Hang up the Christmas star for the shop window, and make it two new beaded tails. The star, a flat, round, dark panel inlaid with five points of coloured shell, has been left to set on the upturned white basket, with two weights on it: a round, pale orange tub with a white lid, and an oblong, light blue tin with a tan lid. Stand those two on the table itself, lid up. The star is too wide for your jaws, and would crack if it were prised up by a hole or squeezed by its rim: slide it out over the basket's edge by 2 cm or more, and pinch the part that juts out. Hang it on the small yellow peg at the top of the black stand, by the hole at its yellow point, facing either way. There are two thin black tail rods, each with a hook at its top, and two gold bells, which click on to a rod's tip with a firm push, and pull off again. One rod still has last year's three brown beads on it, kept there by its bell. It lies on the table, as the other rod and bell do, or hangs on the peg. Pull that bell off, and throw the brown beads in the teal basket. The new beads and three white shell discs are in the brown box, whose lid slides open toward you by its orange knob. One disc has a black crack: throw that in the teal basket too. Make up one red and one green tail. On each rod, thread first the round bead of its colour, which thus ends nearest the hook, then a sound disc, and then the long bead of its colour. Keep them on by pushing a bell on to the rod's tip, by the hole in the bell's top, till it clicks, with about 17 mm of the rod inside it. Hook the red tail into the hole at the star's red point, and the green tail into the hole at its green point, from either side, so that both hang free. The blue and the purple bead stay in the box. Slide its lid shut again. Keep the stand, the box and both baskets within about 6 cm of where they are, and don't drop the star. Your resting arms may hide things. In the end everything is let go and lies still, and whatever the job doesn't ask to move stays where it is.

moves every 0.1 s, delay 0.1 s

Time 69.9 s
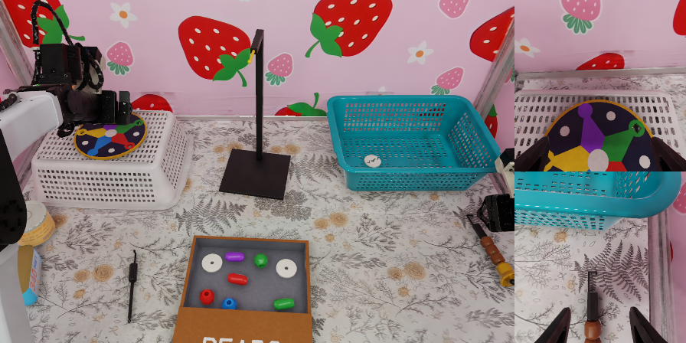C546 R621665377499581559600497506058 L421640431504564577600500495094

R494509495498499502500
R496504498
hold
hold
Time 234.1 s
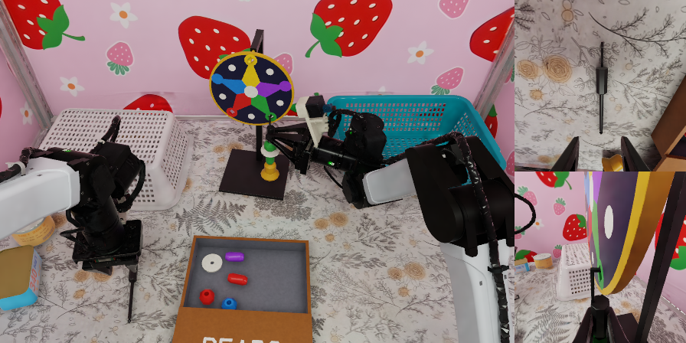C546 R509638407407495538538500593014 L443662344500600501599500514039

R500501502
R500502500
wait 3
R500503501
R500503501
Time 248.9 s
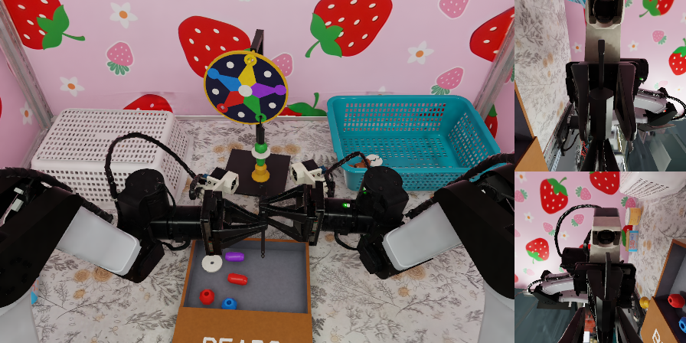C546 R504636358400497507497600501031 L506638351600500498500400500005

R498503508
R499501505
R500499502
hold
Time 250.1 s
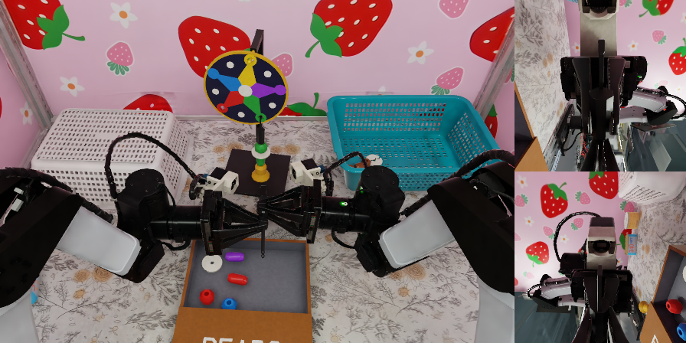C546 R503637360400497509497600501015 L506638351600500498500400500005

R500500500501500500487
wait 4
L500500500499500500530
L500500500499500500530
L500500500499500500522
hold
hold
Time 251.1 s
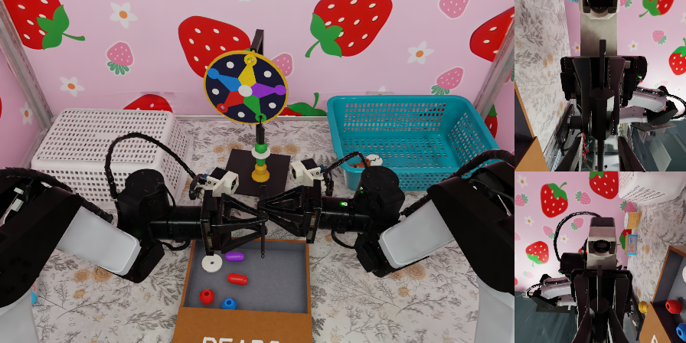C546 R503637360400497509497600501015 L506638351600500498500400500033

hold
L487500501
L475500502500499500500
L469501500501498502500
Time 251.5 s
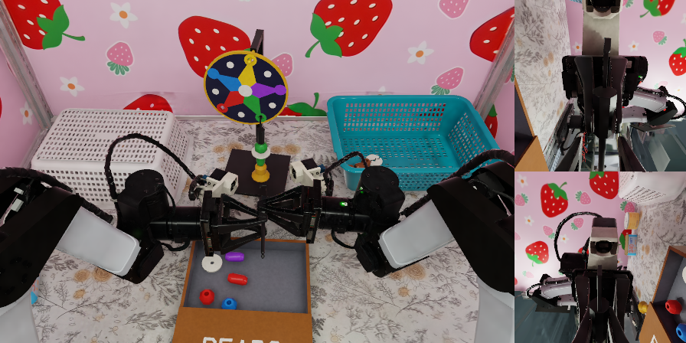C546 R503637360400497509497600502015 L504639351600500498500400502034

L469498498502497504500
L478496491504495509500
L483499488504493513500
L487508488503491518500
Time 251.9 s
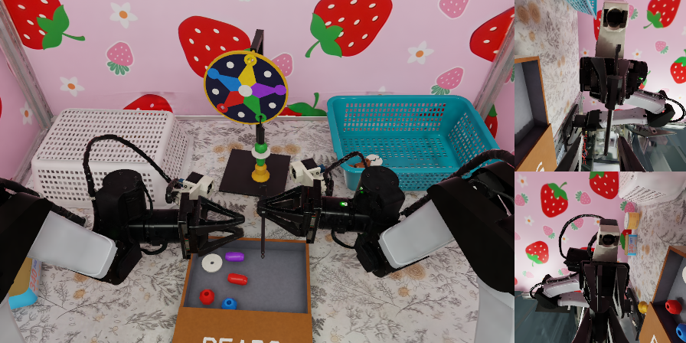C546 R503637360400497509497600502015 L496639351600506504506400503034

L489517490501490522500
R507504504497504495490 L489523491500491526500
R514508509494508490490 L489524491500493528500
R519511511491511485490 L490519492502496528500
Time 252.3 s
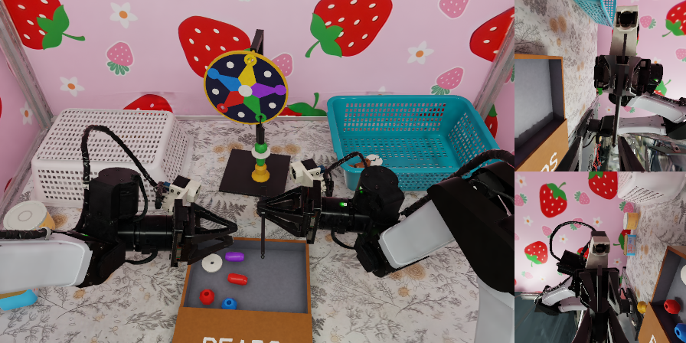C546 R503638360400499510499600501015 L492642348596525514525403504034

R522510511491512483490 L490514494504498528500
R522516510489511480490 L489511494504501528500
R521521509487510478490 L489509493504502529500
R522523508486508477490 L488507493505505529500
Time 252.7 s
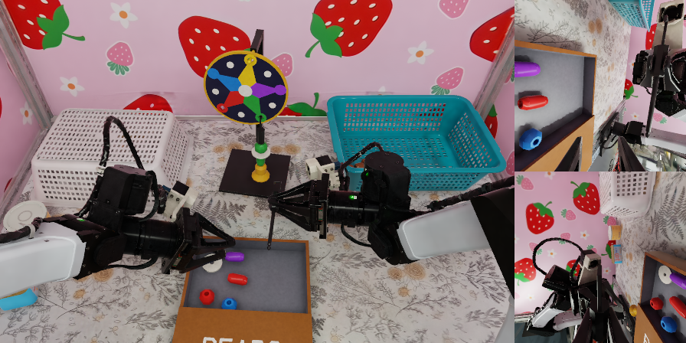C546 R509639364403514521513599494015 L490648346585550516550413504034

R523522506487507477490 L488506492505507528500
R524522503486504476490 L487505493505508527500
R524521501486503476490 L487506493504509527500
R524519498485501476490 L488508492503510527500
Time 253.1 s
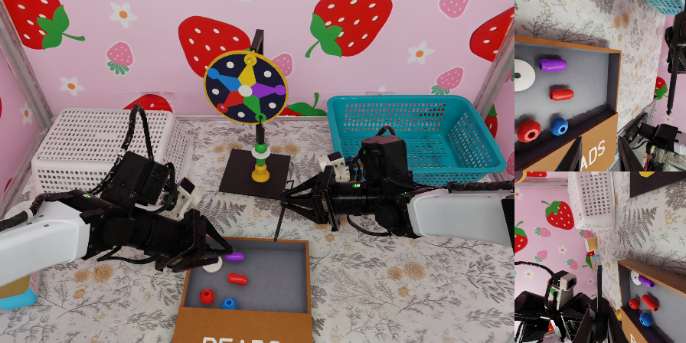C546 R514644370410536526533593483015 L488650344570570514571429498034

R524520496485499477490 L487509492503511527500
R519519492486499483490 L487508492502512527500
R514520488488499489490 L486506493502513526500
R509519484489499493490 L486505494502514526500
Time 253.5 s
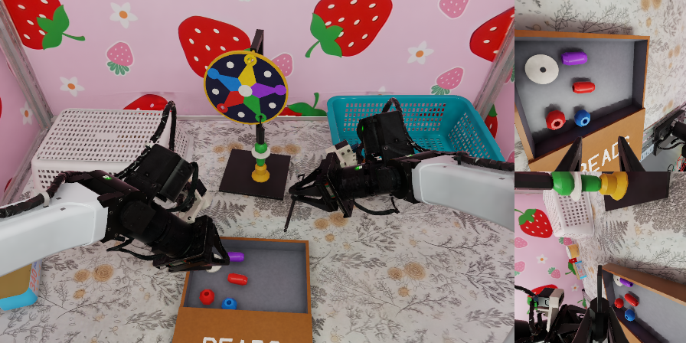C546 R519645373419554524549584477015 L486653342552585509586450488034

R506513487492499496490 L486504493501515525500
R504509490494499498490 L486504492501516525500
R503506492495499499490 L485503492500517525500
R502504494496500500490 L485503492500517525500
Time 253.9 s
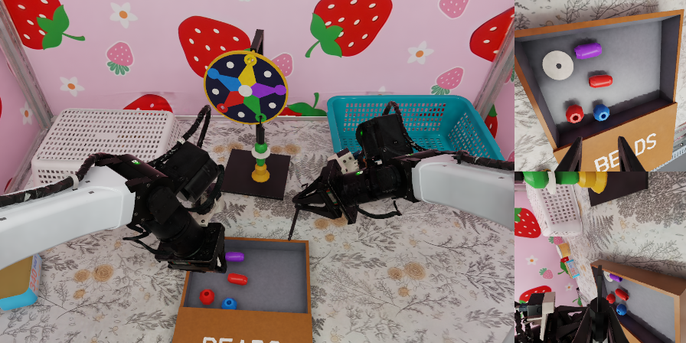C546 R521648371421558521553581473015 L484656341531595504592471475034

R501503496497500500490 L484502493499517525500
R500501498 L485505494499516522500
R500501498 L485507493499514520500
L487509495499510515500
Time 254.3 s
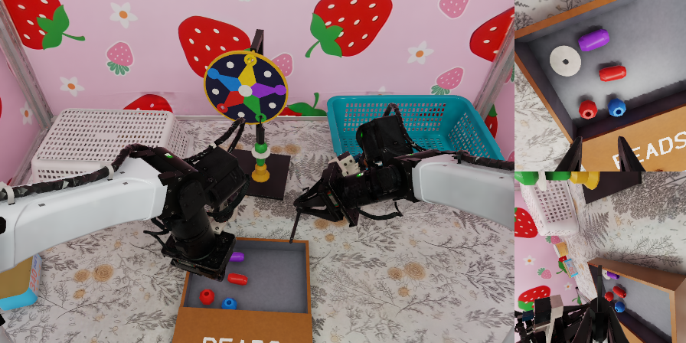C546 R521649370422559519553580471015 L483659339511599501591490460034

L490507496500506510500
L493505499500503506500
L495505499500502504500
L496507498500502503500
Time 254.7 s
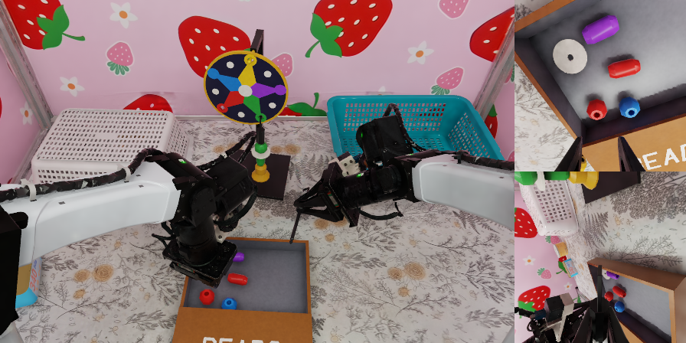C546 R521649370422560519553579471015 L481662339503600501590498456034

L495510497499502503500
L495510496499502503500
L496507496499502503500
L496504497499502503500
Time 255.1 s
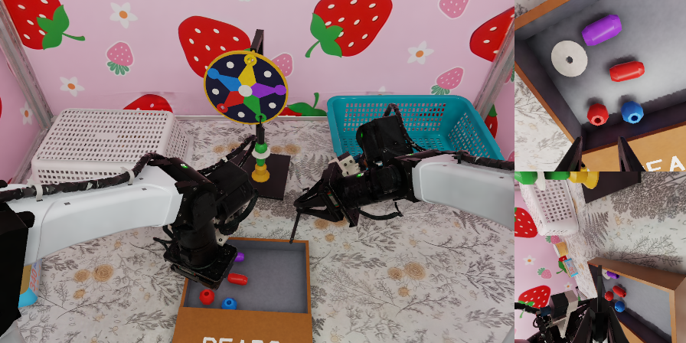C546 R521649369422559519553580471015 L481664339503600501589498455034

L496502497499502503500
L495502496498502503500
L495501496498502503500
L495501496498501503500
